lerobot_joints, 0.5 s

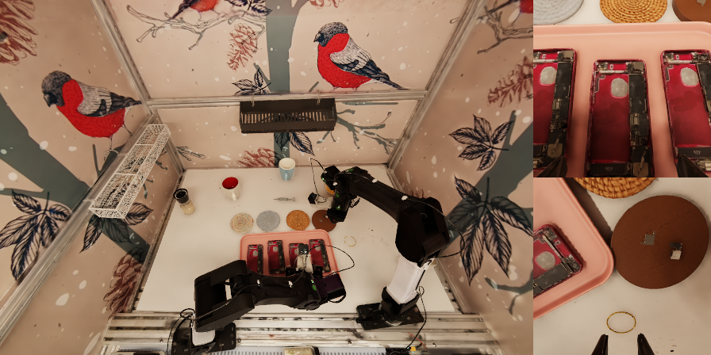R joints 17 104 83 -69 1 -38, 320 -206 106, -1 0 -100, 82 -57 -1, 21. L joints -82 108 63 -31 -42 -71, 167 -42 54, 69 -6 -72, -9 -100 0, 78. Camera -104 80 863, 67 -4 -74, -11 -99 -4
{"right_j1.pos": 17.1, "right_j2.pos": 104.0, "right_j3.pos": 83.3, "right_j4.pos": -68.9, "right_j5.pos": 0.6, "right_j6.pos": -38.2, "right_grip.pos": 22, "left_j1.pos": -81.7, "left_j2.pos": 108.3, "left_j3.pos": 63.4, "left_j4.pos": -31.0, "left_j5.pos": -42.4, "left_j6.pos": -70.8, "left_grip.pos": 84}

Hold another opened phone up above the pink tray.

{"right_j1.pos": 17.1, "right_j2.pos": 104.0, "right_j3.pos": 83.3, "right_j4.pos": -68.9, "right_j5.pos": 0.6, "right_j6.pos": -38.2, "right_grip.pos": 23, "left_j1.pos": -81.1, "left_j2.pos": 109.9, "left_j3.pos": 60.5, "left_j4.pos": -25.7, "left_j5.pos": -43.0, "left_j6.pos": -70.0, "left_grip.pos": 85}
